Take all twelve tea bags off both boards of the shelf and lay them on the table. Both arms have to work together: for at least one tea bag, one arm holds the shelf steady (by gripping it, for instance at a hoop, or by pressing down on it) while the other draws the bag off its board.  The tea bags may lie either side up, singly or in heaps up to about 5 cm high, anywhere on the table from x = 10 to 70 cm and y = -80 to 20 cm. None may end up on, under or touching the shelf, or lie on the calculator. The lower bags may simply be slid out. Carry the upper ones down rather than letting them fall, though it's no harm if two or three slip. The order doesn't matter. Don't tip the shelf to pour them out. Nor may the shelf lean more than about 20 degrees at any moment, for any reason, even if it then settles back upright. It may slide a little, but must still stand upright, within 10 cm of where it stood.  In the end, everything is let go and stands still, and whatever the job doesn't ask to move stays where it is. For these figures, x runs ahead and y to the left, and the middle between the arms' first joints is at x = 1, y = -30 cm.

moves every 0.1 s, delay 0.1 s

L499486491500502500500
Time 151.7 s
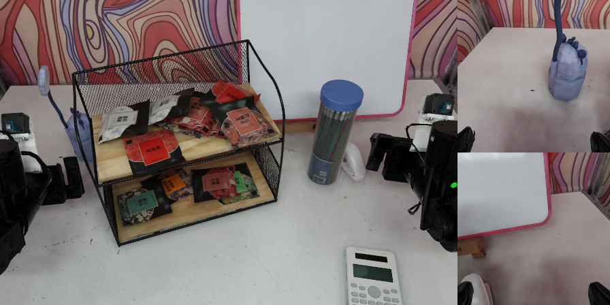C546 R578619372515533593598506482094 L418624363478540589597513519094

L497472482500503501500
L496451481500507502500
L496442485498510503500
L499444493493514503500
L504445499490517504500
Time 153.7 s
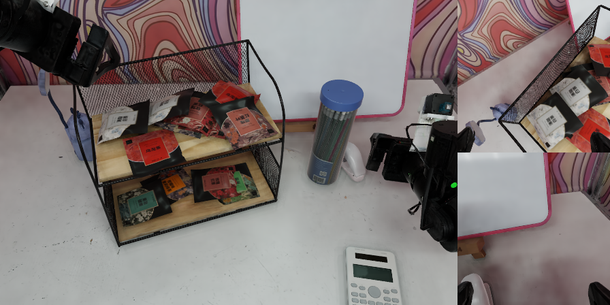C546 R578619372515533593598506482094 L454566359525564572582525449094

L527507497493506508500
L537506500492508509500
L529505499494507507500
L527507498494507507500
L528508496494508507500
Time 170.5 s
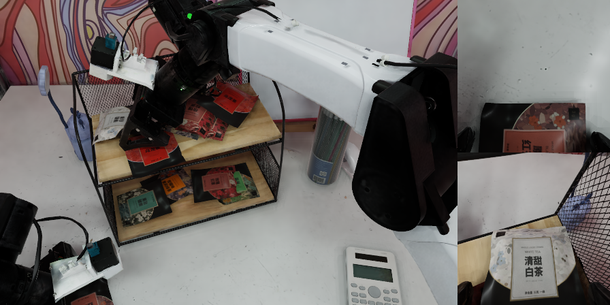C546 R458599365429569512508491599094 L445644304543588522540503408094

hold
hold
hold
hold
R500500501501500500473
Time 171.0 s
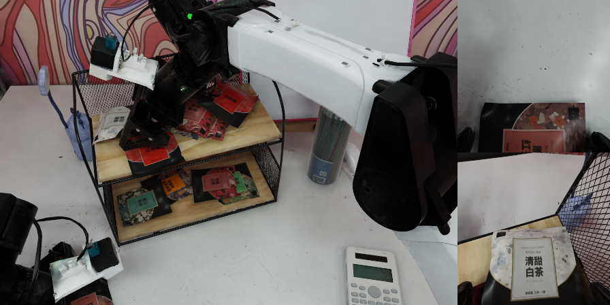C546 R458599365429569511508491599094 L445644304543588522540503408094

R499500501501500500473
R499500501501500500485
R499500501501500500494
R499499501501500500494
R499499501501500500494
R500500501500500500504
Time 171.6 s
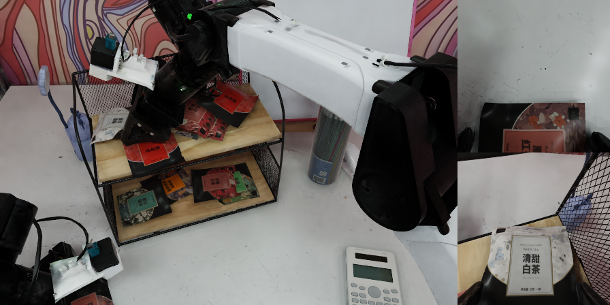C546 R458599365429569511507491599074 L445644304543588522540503408094

hold
hold
hold
R502493499
R503487499
R505478497
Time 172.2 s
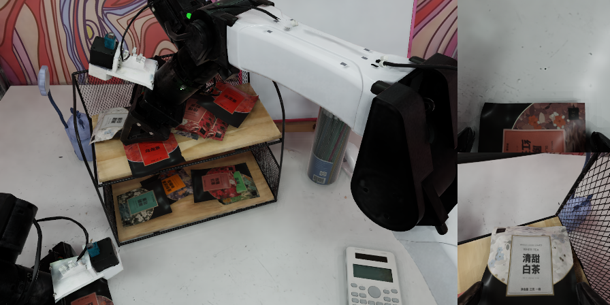C546 R458598365429569511507491599073 L445644304543588522540503408094

R507473496
R514469495499503501500
R520467495499505501500
R522471494498505501500
R531462493499508504500
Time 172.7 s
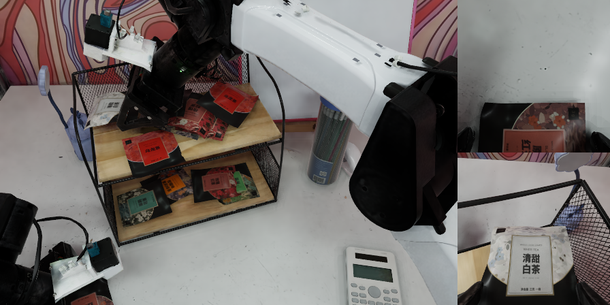C546 R459590364428569512507491599073 L445644304543588522540503408094

R540455495501511507500
R536459497502511507500
R534455502505512510500
R534460503506512511500
R534470500503511509500
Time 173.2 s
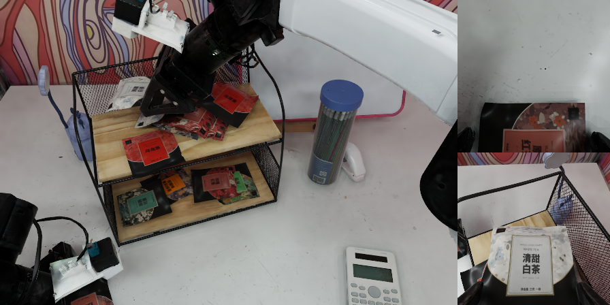C546 R472581361428567518517493598073 L445644304543588522540503408094

R539468502504512510500 L499493500
R540464503506513511500 L498486499
R544466499506513512500 L497479499
R531469500506510510500 L497481502
R531470500506508510500 L499474502
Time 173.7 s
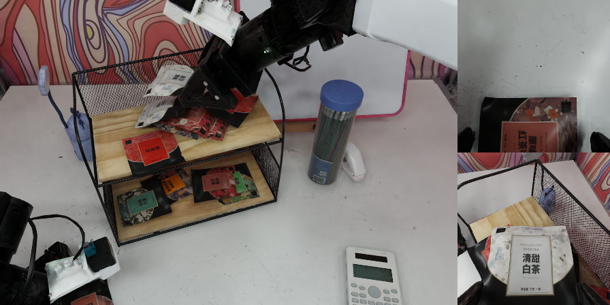C546 R487576360427562529532494595073 L444641303543588522540503408094

R534474499505508511500 L500469500
R543480495504508511500 L501459501
R534479496504506509500 L501468501
R531475494506504510500 L508470499499499499500
R531480491505503510500 L515470498498497499500
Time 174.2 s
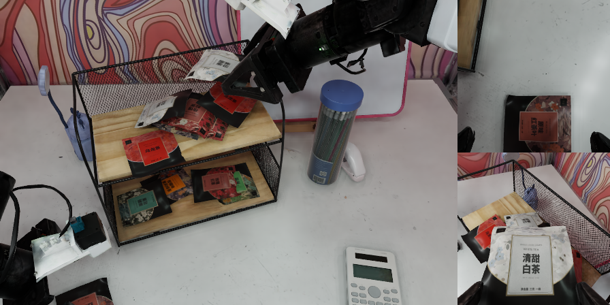C546 R502571361426555539542493590073 L444629305543587524540505409094

R538488487503503510500 L521461502500496499500
R533487490504503509500 L516465507501494500500
R531487489505503509500 L515467510500491500500
R531491487506503509500 L516468511500489501500
R537496484505504509500 L521464513501490500500
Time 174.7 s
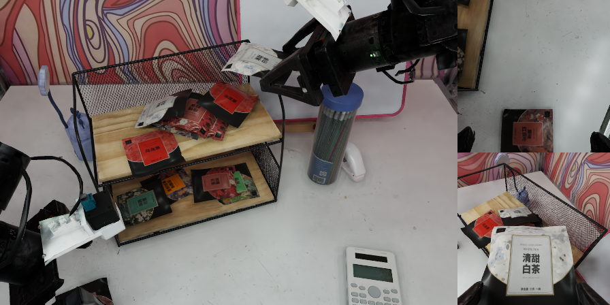C546 R515570358425549544548495588073 L453618304545586524540504408094

R531493488505504508500 L517469513502490500500
R527497488506504508500 L516471517501488500500
R525504487506504507500 L518471519501488501500
R530513484504505507500 L524466523503488501500
R525507489504505506500 L519470521504489500500
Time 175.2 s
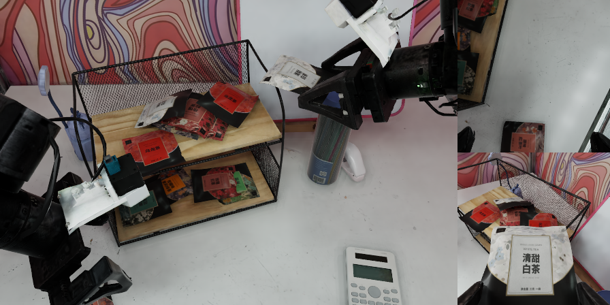C546 R528575353426544550555497584073 L462606307544586526546504411094

R519509490505505505500 L518472525504488500500
R514516491505505504500 L518474531504487501500
R516526489504506503500 L524472536504487501500
R515519493504506503500 L519476530505489500500
R512518496505506502500 L518478533505489500500
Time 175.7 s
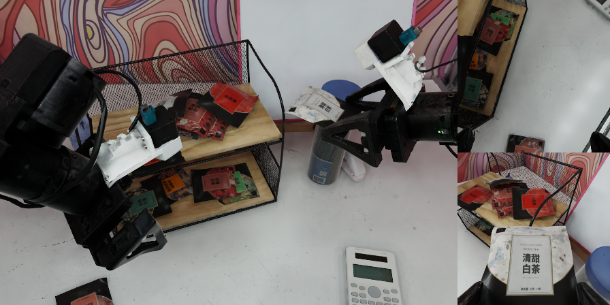C546 R535584350428543555561499580073 L470598314541586531553505416094

R509520497505506502500 L518480538506488500500
R509529496504507501500 L523478545507488501500
R509523498503507501500 L518482538507490500500
R508522501504508500500 L518482540508491499500
R507523503505508500500 L518482543509491499500
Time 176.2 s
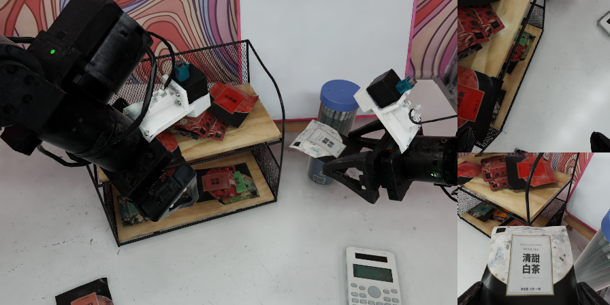C546 R538599346432544558565501576073 L479593326536586537562507422094

R506531501504508499500 L522481550510490499500
R505526501503507499500 L518483544510492498500
R504525503503507499500 L517484544510491498500
R502526503504506500500 L517483546509490498500
R502534502503507500500 L521482553510489498500
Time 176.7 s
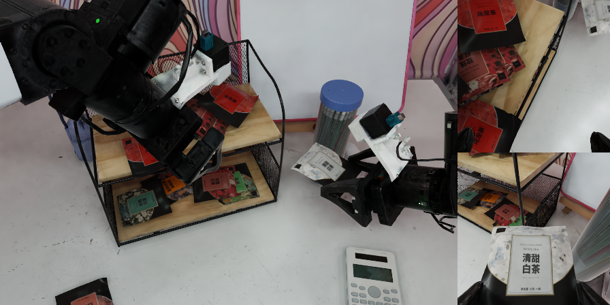C546 R540612346437547562570500571073 L486590338533584543567511427094

R502527502503506500500 L518485545509490498500
R502522504505506500500 L516489545508490498500
R501518506507505500500 L515490547508489498500
R501524504506505500500 L517490552509489498500
R501520502505505501500 L513493546508489499500
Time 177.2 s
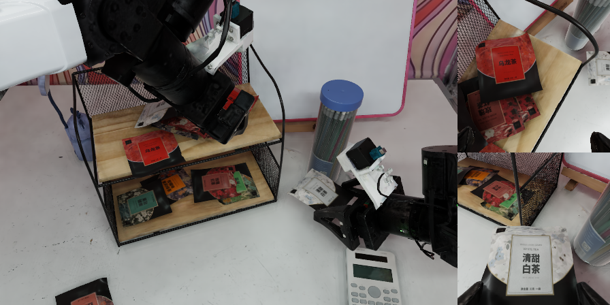C546 R540627345441551562573501568073 L494588352530582549573514433094

R501511504507504501500 L509499539507490499500
R501502506508504502500 L506501534507492499500
R501500505508503502500 L505503531507493499500
R501501503506503502500 L505503530507493499500
R501501501505502501500 L505500528507494498500
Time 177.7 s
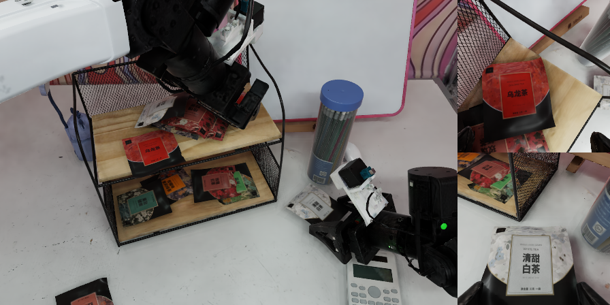C546 R540636345443551564575500566073 L498592361526581553577515438094

R501499501505502501500 L505498526507494498500
R501499499504502501500 L504496525507494498500
R501500498503502501500 L504496525507494498500
R501501497503502501500 L504497524507495498500
R502502498502502502500 L503498524506495498500
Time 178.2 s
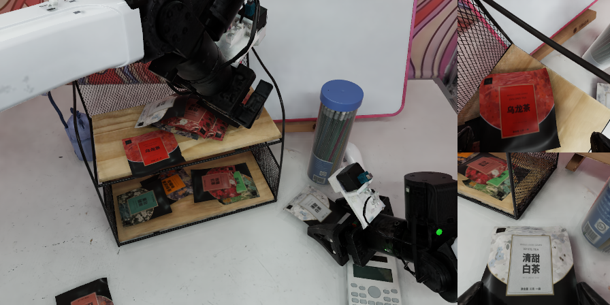C546 R540638346443550565575498566073 L499594365525580554578516440094

R502500497502502502500 L502496522506495499500
R502497498503502502500 L502495519506495499500
R502494498503502502500 L501493517506496499500
R502495498502502501500 L501493516506496499500
R502496497 L501493515506496499500
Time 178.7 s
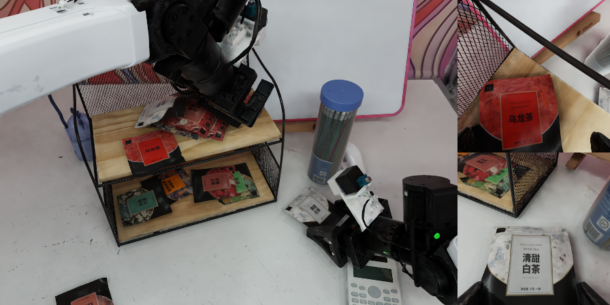C546 R540639346443549566575498566073 L500595367525580555579516441094

R502496497 L501493515506496499500
R502496497 L501494513505497499500
R501494500 L501496509503498499500
R500493502503500501500 L500498506
R500495502 L500500502
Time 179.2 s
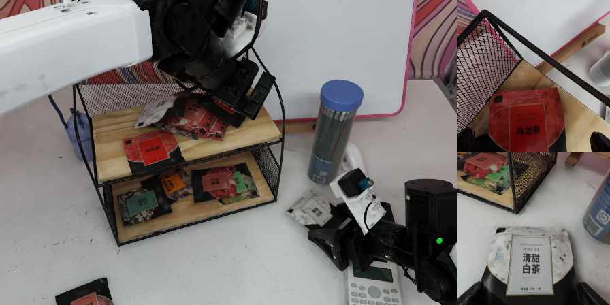C546 R540639345444549567576499565073 L500594370524577559581518444094

hold
hold
hold
L500501498
hold
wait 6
